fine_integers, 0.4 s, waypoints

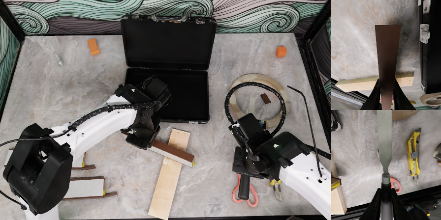R 195 -223 99, 17 -8 -98, -23 -97 4, 20. L 280 56 65, -4 -11 -99, 90 -43 1, 22. Camera -1 7 840, 45 0 -89, 0 -100 0
19473,-22279,9874,30534,-3461,2743,1985,28011,5622,6451,25928,16345,-1425,2195

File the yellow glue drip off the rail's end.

14747,-17386,10663,30165,-4643,3152,0,27903,5685,5876,26139,16489,-1060,0
